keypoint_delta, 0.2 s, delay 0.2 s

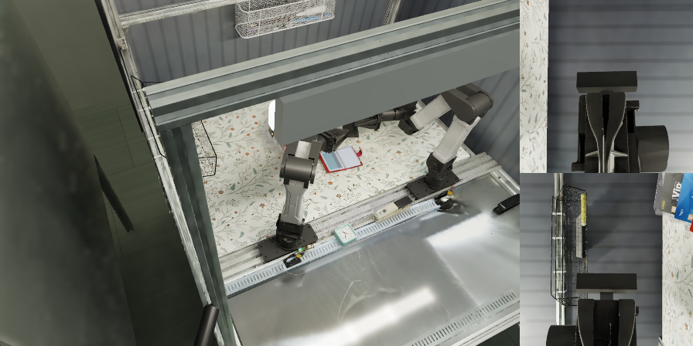R 357 992 961, -100 2 -9, 2 100 -2, 0. L 306 988 910, 69 2 73, 1 -100 1, 24. Camera 1173, 0 80 60, 100 0 0

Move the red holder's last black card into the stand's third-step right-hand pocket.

R500500500 L502506501498497502498506501
